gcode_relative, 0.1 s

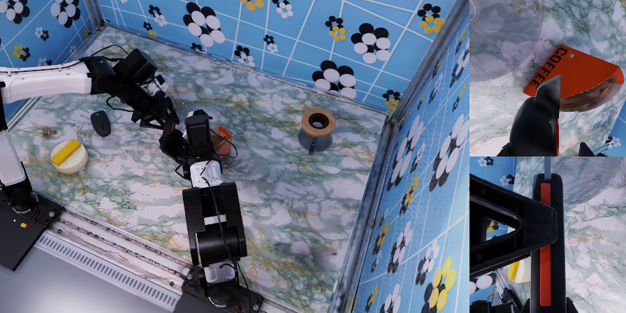R 278 -11 139, 28 83 -49, 18 -54 -82, 20. L 331 6 153, 18 -55 -82, 28 -77 58, 49. Camera -190 -422 1011, 49 21 -85, 40 -92 0

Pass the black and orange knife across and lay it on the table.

T1 G91 G1 X0.0 Y0.0 Z0.0 A-0.2 B0.1 C-0.2 S7.8
T2 G91 G1 X-0.7 Y0.5 Z-1.0 A0.1 B0.1 C0.1 S32.3
